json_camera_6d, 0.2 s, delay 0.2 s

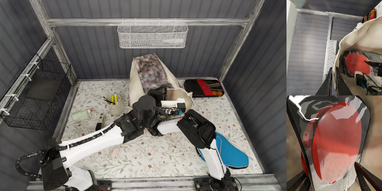R 39 -12 909, 8 -80 59, 100 5 -6, 94. L 90 -30 655, 46 -68 57, 11 68 72, 7. Camera 865, 0 -64 -77
{"right": {"position": [0.039, -0.012, 0.909], "rotation": [-0.023, -0.592, -0.806, 0.997, 0.048, -0.063], "gripper": 0.094}, "left": {"position": [0.090, -0.030, 0.655], "rotation": [0.879, 0.269, -0.394, 0.113, 0.685, 0.720], "gripper": 0.007}}

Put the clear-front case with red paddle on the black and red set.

{"right": {"position": [0.064, 0.007, 0.896], "rotation": [-0.019, -0.624, -0.781, 0.989, 0.100, -0.104], "gripper": 0.094}, "left": {"position": [0.089, -0.031, 0.656], "rotation": [0.881, 0.274, -0.386, 0.105, 0.680, 0.725], "gripper": 0.000}}
